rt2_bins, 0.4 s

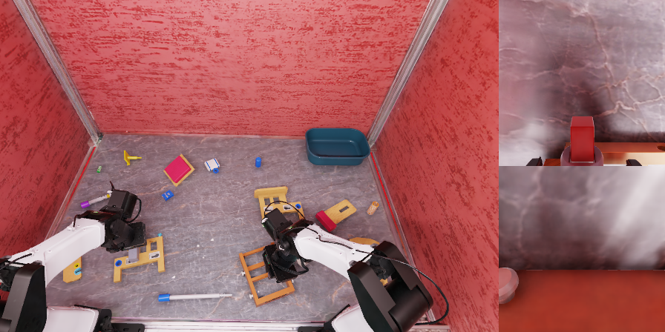R 168 -135 17, -9 25 -96, -94 -35 0, 8. L 255 286 32, 27 6 -96, 26 -97 1, 49. Camera -117 -55 872, 63 -1 -78, 1 -100 2

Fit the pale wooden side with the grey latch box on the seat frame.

0 128 128 128 128 128 128 255 128 128 128 128 128 128 117
